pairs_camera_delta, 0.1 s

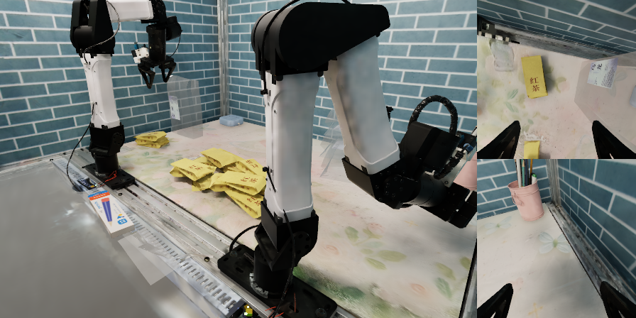R 411 71 560, 80 16 58, 48 42 -77, 92. L -297 -283 1035, -17 76 63, 53 -46 71, 78. Camera 377, 0 -92 -39

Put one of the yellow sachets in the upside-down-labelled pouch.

R: rotation rx=-0.1 ry=+0.0 rz=+0.0 | L: position x=+7 y=+35 z=-3 rotation rx=+0.2 ry=+0.5 rz=-7.1 grip=+5
